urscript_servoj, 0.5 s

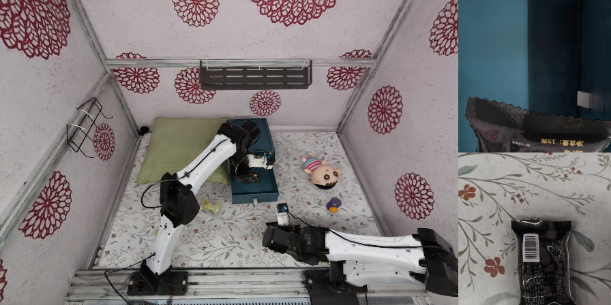R joints 73 66 37 -46 30 62, 143 -124 99, 56 7 -83, 13 -99 0, 65. L joints -40 127 132 -88 13 47, 323 -10 194, -3 -26 -97, -100 -4 4, 40. Camera -128 58 885, 64 0 -77, -1 -100 -1
servoj([1.2688, 1.1445, 0.6498, -0.8017, 0.5164, 1.0768]) # right
rq_move(79) # right
servoj([-0.6929, 2.2136, 2.3091, -1.5309, 0.2205, 0.8165]) # left
rq_move(146) # left

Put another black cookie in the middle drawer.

servoj([1.2437, 1.0974, 0.6234, -0.8367, 0.4292, 1.0259]) # right
rq_move(76) # right
rq_move(152) # left
